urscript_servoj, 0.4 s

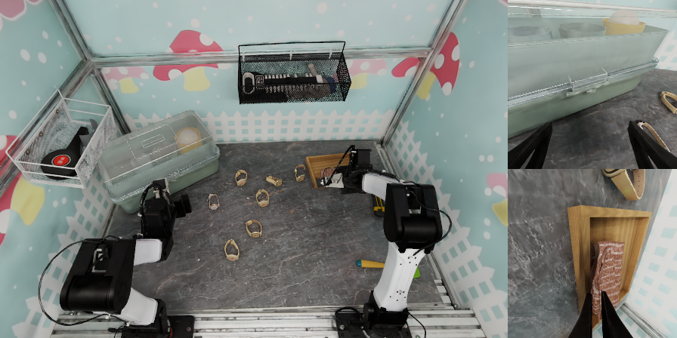R joints -3 116 73 -9 -6 -97, 500 -310 37, 61 8 -79, 79 9 61, 9. L joints -2 88 23 46 -8 -6, 395 316 101, 94 11 -33, 14 -99 5, 90. Camera -124 22 872, 63 0 -77, -1 -100 -1
servoj([-0.0498, 2.0183, 1.2727, -0.1634, -0.1068, -1.6965]) # right
rq_move(231) # right
servoj([-0.0322, 1.5306, 0.3991, 0.8073, -0.1315, -0.1010]) # left
rq_move(0) # left

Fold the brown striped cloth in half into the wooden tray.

servoj([-0.0498, 2.0169, 1.2714, -0.1686, -0.1066, -1.6966]) # right
rq_move(255) # right
